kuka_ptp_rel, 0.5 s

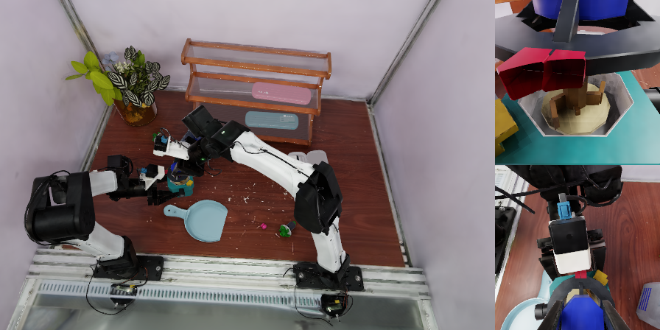R joints 55 115 107 -44 -27 -30, 248 165 202, -5 71 -70, 100 6 -1, 30. L joints 13 89 31 -23 76 81, 244 188 91, 24 -94 -25, -97 -25 0, 58. Camera -135 -40 883, 51 0 -86, 4 -100 2

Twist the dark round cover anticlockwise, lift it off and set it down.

R: PTP_REL {A1 -4.49, A2 -9.43, A3 -10.52, A4 -0.48, A5 -3.29, A6 -6.18}
R: GRIP(0.0)
L: GRIP(17.1)
